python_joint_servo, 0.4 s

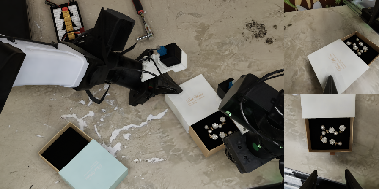R joints 47 38 26 -62 8 28, 103 -225 67, 27 9 -96, 30 -95 0, 48. L joints -46 126 74 6 47 39, 259 -141 48, -22 -84 -49, -97 26 -1, 0. Camera -120 4 725, 49 -10 -87, -20 -98 0
right.servo_j([0.820, 0.667, 0.452, -1.090, 0.145, 0.485])
right.gripper.move(0.048)
left.servo_j([-0.803, 2.200, 1.286, 0.110, 0.825, 0.677])
left.gripper.move(0.000)

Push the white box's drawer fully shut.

right.servo_j([0.859, 0.644, 0.439, -1.059, 0.182, 0.508])
right.gripper.move(0.049)
left.servo_j([-0.803, 2.130, 1.315, -0.018, 0.817, 0.671])
